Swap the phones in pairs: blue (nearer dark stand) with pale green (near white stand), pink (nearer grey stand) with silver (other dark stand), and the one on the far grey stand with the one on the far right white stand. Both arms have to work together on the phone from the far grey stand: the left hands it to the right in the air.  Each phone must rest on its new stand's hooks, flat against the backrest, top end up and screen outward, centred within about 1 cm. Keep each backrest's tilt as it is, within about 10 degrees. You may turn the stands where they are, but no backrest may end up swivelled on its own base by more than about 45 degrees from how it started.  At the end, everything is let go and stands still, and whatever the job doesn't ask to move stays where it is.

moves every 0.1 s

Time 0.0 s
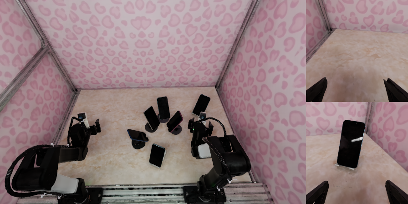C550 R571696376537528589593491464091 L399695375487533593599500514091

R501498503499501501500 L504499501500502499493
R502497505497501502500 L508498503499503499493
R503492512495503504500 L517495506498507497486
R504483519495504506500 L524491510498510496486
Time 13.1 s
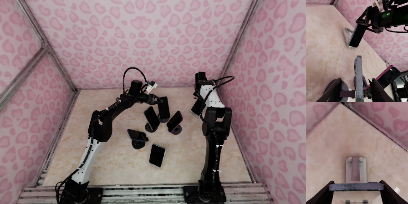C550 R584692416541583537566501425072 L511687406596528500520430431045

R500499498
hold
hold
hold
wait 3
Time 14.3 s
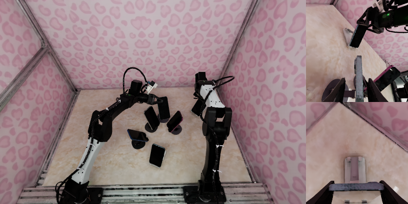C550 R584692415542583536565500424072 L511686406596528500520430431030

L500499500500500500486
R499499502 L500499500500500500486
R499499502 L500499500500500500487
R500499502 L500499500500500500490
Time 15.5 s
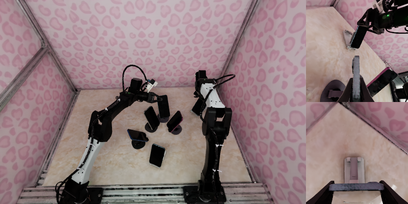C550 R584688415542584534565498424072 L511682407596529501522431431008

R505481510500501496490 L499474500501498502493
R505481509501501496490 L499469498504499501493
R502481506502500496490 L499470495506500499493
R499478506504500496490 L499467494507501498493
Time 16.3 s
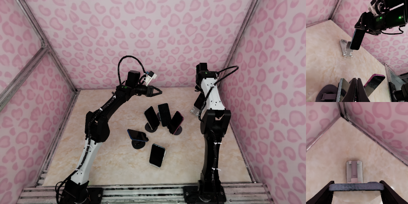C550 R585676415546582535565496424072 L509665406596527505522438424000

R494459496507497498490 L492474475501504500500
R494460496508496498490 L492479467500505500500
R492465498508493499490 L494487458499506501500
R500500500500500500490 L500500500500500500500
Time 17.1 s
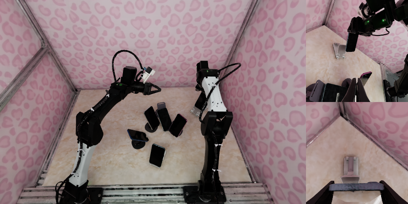C550 R583670411546582534567494426072 L507652398597526504519442420000

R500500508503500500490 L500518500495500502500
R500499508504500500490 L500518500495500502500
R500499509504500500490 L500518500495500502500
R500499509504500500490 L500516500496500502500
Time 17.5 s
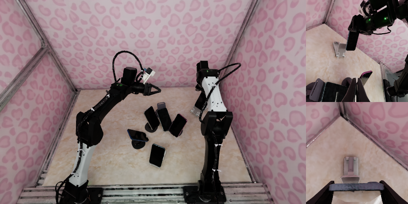C550 R583670411546582535567494426072 L507654398596527504520441421000

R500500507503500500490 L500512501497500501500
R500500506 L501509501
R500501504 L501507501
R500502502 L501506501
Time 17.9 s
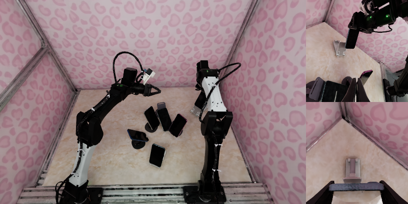C550 R583670412546581537567496426072 L507655397596527504520440422000

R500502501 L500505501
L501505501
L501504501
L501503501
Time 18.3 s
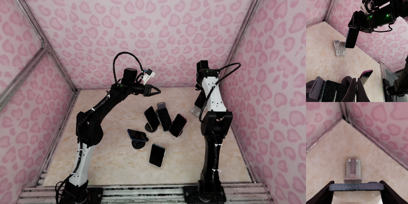C550 R583670413546581537567496426072 L507655397596527504520440423000

L500503501
R496505498 L496503497500499499540
R492509496500500501490 L491502493501499498540
R486515492501501502490 L481497483503498496529
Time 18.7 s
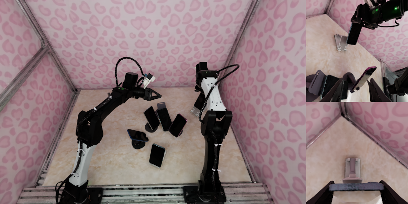C550 R583676412546582534567494426072 L506666396595530502522435428040

R481512489504501503490 L473474475510497492505
R480496490508501503490 L467453471516497488500
R483482494512502503490 L466442472521496486500
R486478497513502503490 L468448473521497485500
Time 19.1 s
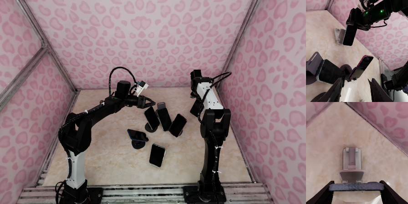C550 R578684408544584532566493426072 L496666385596526506522435427043

R491479498510502502490 L468459472518497487500
R494482498507501501490 L469467472516497487500
R497482499506501501490 L467469471515497488500
R498482498505501501490 L475467479515498490500
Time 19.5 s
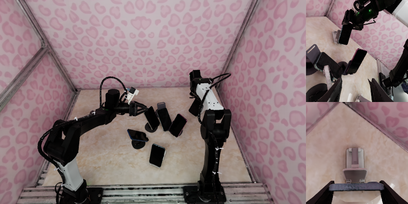C550 R576683409544583535566497425072 L487666375598518511520438424043

R498483496504500501490 L477465480515498490500
R498483496504500501490 L479467481515498490500
R498484496504500500490 L477473478512498491500
R498487498503500500490 L479473482512498492500
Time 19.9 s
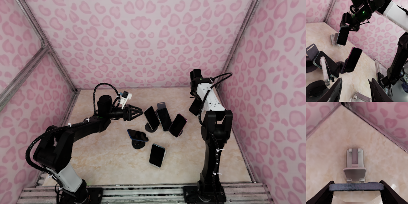C550 R576680408544582537565499424072 L481664369598511514518441421043

R498493499 L484473487512498493500
L486474489511499494500
R500503500 L488477490510499495500
R501503500 L488479491509499496500
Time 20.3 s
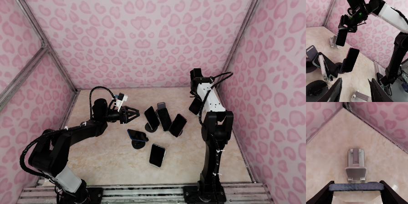C550 R576678408544581538565501424072 L477662366599506515516444419043

R501503500 L489480491508498496500
R500503500 L490480492508498496500
R500503500 L490481492507498496500
R501503500 L490481493507498497500
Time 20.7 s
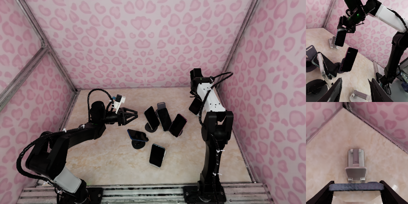C550 R576678408544581538565501424072 L475662363599504516516445418043

R501503500 L491482495507498497500
R500503500 L493482496507499498500
R500503500 L495483498507499498500
R500503500 L496484499506499498500
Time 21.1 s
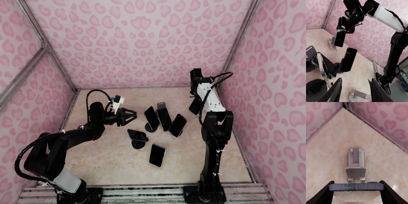C550 R576678408544581538565501424072 L474661362599503516515446417043

R501503500 L496484499506498498500
R501502500 L496484499506498498500
R500502500 L496487499505499499500
R500502500 L497491501503499499500
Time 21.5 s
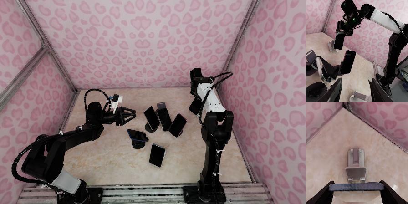C550 R576678408544581538565501424072 L473658362599501517515449415043

R500502500 L499497501
R500502500
R500502500
R500502500
R500502500
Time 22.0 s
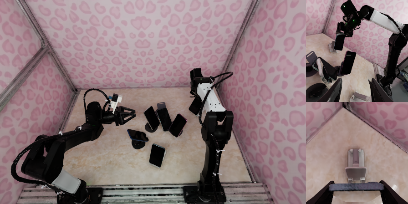C550 R576679408544581538565500424072 L473657362599501517515450415043

hold
hold
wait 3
R507500505501501500490
R513500510502502501490
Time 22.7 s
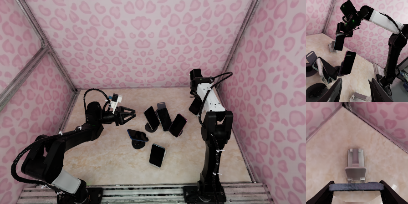C550 R576679408544582538565500424072 L473657362599501517515450415043

R522499519504503500490
R529497525505503500490
R528500523505502500490
R522503519504499499490
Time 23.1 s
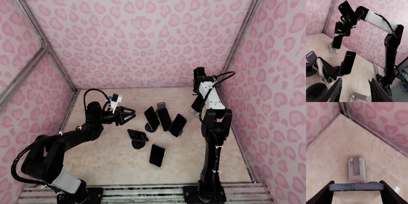C550 R583681414546580538562501422072 L473657362599501517515450415043

R511511512502497500490
R504515510502496500490
R502514507502497501490
R500516504500497502490
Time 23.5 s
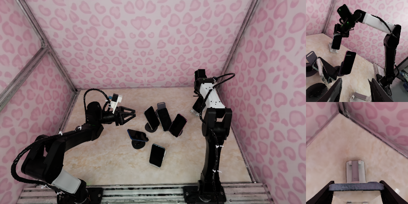C550 R584686415547580538563500422072 L473657362599501517515450415043

R499512504501497502490
R499509504502497502490
R498512502501497502490
R498509503501497503490
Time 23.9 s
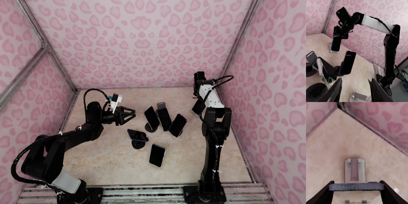C550 R584690414546581536563499423072 L473657362599501517515450415043

R498506504502497503490
R496503504502497502490
R493504502502497502490
R491503501502496502490
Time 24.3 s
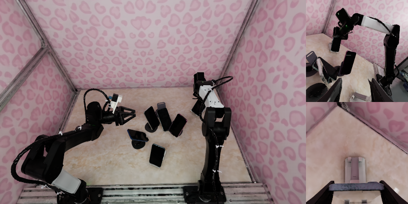C550 R584691414546581537564499423072 L473657362599501517515450415043

R493503501502497502490
R493503501501497502490
R494503501501497502490
R494503501501497502490
R494503501501497502490
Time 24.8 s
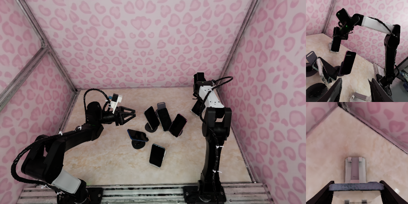C550 R584691414546581538564499423072 L473657362599501517515450415043

R494503501501497502490
R494503501500498502490
R494503501500498502490
R495503501
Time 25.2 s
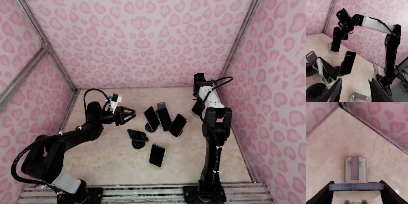C550 R584691415546580539565500424072 L473657362599501517515450415043

R495503501
R495503500
R496503500
R496503500
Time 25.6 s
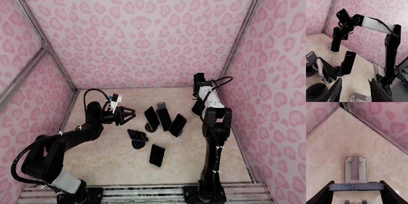C550 R584691415545580539565500424072 L473657362599501517515450415043

R497503500499499502520
R497503499499500501520
R499502499499500500514
R505499498
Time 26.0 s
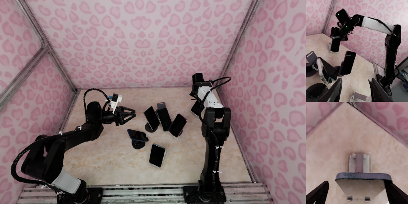C550 R580692415541582540568502426090 L473657362599501517515450415043

R509498498500503498500
R509498498500503498500
R504494494499502498500
R500489491498501498500
R497483488497500497500
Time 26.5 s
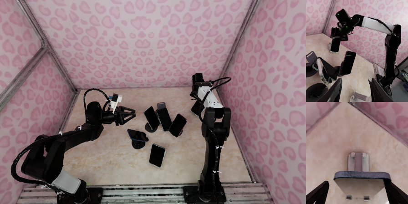C550 R580693414541583538567501426090 L473657362599501517515450415043

R496475486498500496500
R492470488500499498500
R487465490503498499500
R482466494504495502500
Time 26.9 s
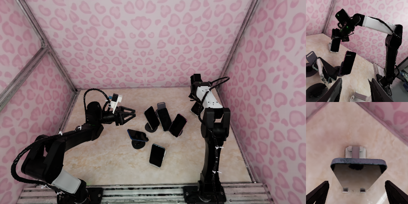C550 R577692411541584535569497427090 L473657362599501517515450415043

R478470496505493504500
R473478496502487505500
R468486496499482504500
R465490495496477503500
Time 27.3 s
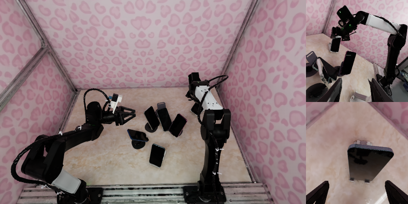C550 R570689410534586539576500435090 L473657362599501517515450415043

R463491495496474502500
R462489494495472502500
R461487494496471502500
R460485494496471503500
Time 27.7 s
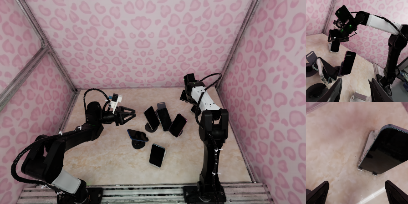C550 R559691409522589539589498455090 L473657362599501517515450415043

R458484493496470503500
R457485491495470504500
R457483492496470504500
R457482493496471505500
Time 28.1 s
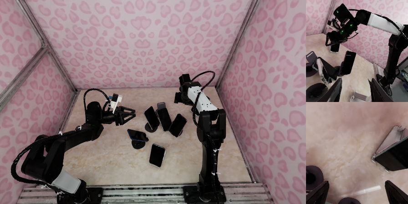C550 R547691406509593537598498479090 L473657362599501517515450415043

R456483493496471505500
R456487492495471505500
R456495491493471504500
R457502490491471504500
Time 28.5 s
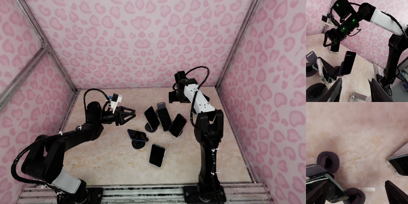C550 R535687405497594535600502504090 L473657362599501517515450415043

R461505490491473504500
R468504489492478503500
R474500489494481503500
R477498491495483503500
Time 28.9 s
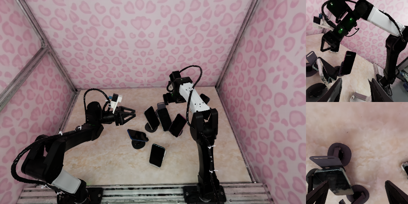C550 R527688404489596527597505523090 L473657362599501517515450415043

R479498492496485503500
R481500493496487503500
R484501492496489502500
R485500493496490502500
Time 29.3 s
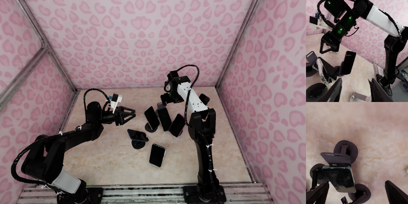C550 R523688403486596524595506532090 L473657362599501517515450415043

R485499494497490502500
R485499494497490503500
R486500494497491503500
R489500495497492503500
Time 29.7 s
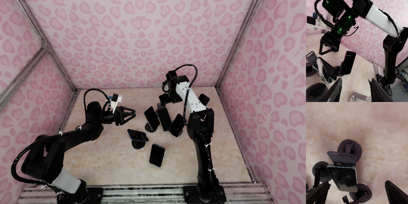C550 R520688402484596521593508537090 L473657362599501517515450415043

R491499496497494502500
R493499496498495502500
R493499495498496502500
R493499495498496502500
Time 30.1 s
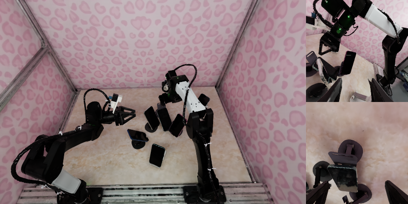C550 R520688402483596520592508538090 L473657362599501517515450415043

R493499495498496502500
R494499496499496502500
R496499498
R498500499
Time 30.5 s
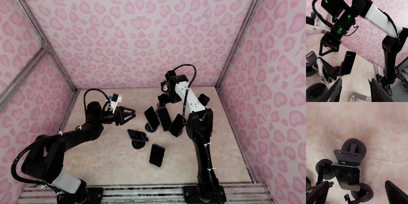C550 R518688401481596519591510541090 L473657362599501517515450415043

hold
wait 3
R497503498
R494504497502499501500
R487512495503498502500
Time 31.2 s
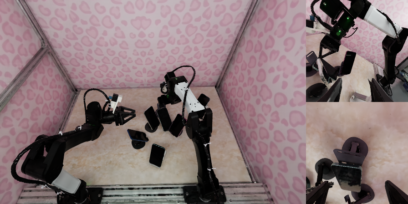C550 R517692400481597516590511542090 L473657362599501517515450415043

R482512495505497504500
R483506499507498504500
R486499505508500504500
R492494509508501503500
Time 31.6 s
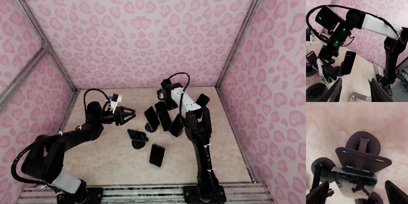C550 R513701396480597513588512545090 L473657362599501517515450415043

R496495508506502503500
R497496506505502502500
R498498504503502502500
R498498504503502501500
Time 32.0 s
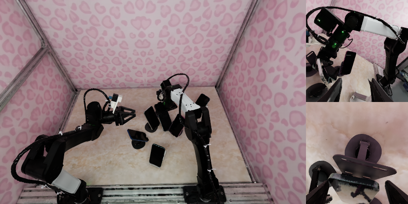C550 R512703397479597515588512546090 L473657362599501517515450415043

R498499504502502501500
R498500503502503501500
R498503501501503500500
R498506500500504500500
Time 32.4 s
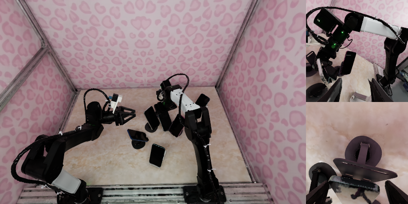C550 R512704398479596516588512546090 L473657362599501517515450415043

R499505501500504500500
R500503501500504500500
R501503502500503500500
R501503501500503500500
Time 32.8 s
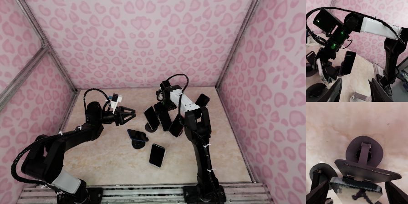C550 R511704398479596516589512545090 L473657362599501517515450415043

R501503501
R501503501
R501502501
hold
